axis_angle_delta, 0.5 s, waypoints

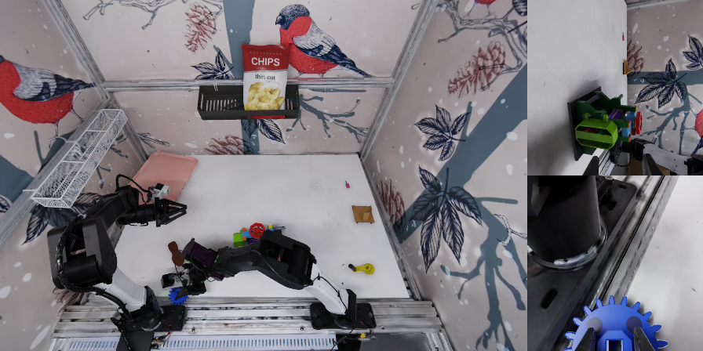R 77 238 30, -34 73 -59, 91 42 -1, 23. L 308 232 179, 27 -92 -29, -2 -31 95, 31. Camera -127 -58 881, 64 0 -77, -1 -100 -1

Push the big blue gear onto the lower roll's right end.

right position: 0.0 0.0 0.0; rotation: 0.61 -0.24 -0.76 0.1; gripper: 0.0
left position: 0.0 0.0 0.0; gripper: 3.0
